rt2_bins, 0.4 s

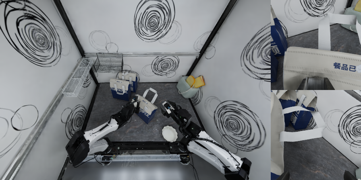R 262 -159 267, 90 37 -23, 44 -76 48, 74. L 302 52 244, 82 -48 -31, -50 -87 4, 23. Camera -104 83 901, 64 -1 -77, -1 -100 0

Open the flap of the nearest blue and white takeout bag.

0 92 175 127 92 121 157 117 131 125 113 132 131 128 221
